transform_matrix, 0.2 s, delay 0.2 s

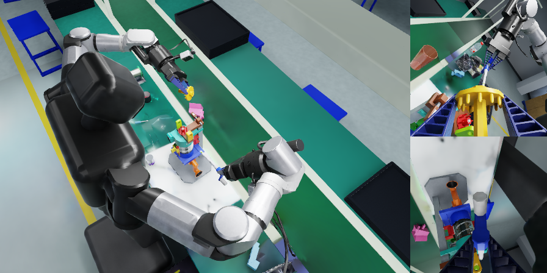R 300 -225 345, -35 46 -82, -94 -12 33, 19. L 362 83 437, 13 -97 -19, -58 -23 78, 56. Camera 26 -536 1228, 29 45 -84, 83 -55 0
right matrix: -0.058 -0.937 -0.345 0.300 -0.880 -0.115 0.461 -0.225 -0.472 0.330 -0.817 0.345; gripper: 0.019
left matrix: 0.801 -0.585 0.130 0.362 -0.009 -0.228 -0.974 0.083 0.599 0.779 -0.188 0.437; gripper: 0.056

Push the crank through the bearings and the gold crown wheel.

right matrix: -0.112 -0.933 -0.342 0.298 -0.874 -0.072 0.481 -0.164 -0.474 0.353 -0.807 0.347; gripper: 0.003
left matrix: 0.696 -0.717 0.036 0.333 -0.161 -0.206 -0.965 0.068 0.699 0.666 -0.259 0.442; gripper: 0.041
